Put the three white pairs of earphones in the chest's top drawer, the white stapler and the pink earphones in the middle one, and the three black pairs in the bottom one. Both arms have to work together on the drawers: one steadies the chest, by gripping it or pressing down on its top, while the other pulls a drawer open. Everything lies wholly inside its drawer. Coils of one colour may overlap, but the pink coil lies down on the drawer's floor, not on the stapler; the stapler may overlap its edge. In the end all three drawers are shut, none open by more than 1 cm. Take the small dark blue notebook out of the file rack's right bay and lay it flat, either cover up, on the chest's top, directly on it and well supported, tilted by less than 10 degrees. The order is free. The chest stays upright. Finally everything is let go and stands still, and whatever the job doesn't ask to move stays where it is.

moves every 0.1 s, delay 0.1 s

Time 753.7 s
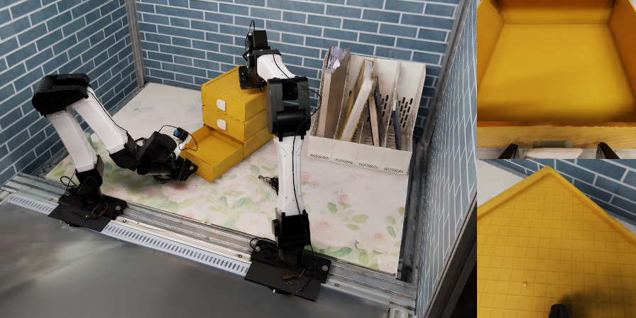C537 R507676581488567573599500517000 L458724534555551566577500436055

R503486489492499499500 L488495492500499502500
R504477487494499499500 L485495490499498504500
R508476477494498498500 L482496489496497508500
R511476471495498498500 L481496489495495511500
R513483465496497499514 L484497493493494513500
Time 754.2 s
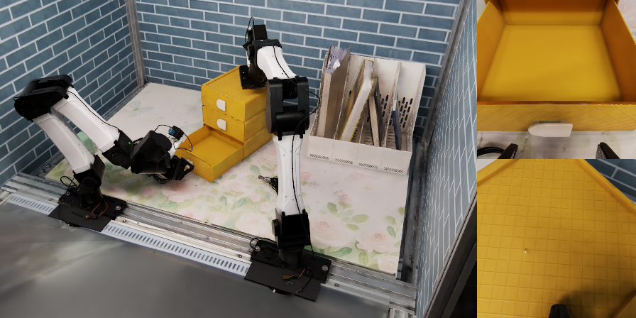C537 R509676574489578562598499518000 L455720529555552565577499436055

R515487459496497499509 L485499495493494515500
R516491458497497499506 L484502498492494516500
R519502458495499498507 L484503497492494517492
R517510462494498498509 L485502496491494517492
R515516462493498498506 L486503494490495517500
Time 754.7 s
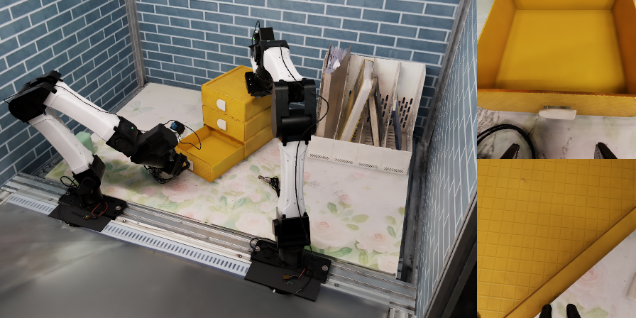C537 R513678558489584553598499520014 L453716527544564563580504441050

R513507469498497499510 L484504494489494518489
R512497472502497500510 L482504494489494519489
R510493474505497501505 L481504494489493519494
R510496476505497501509 L480505496490493519494
R509501477504497500509 L478506496491493519494
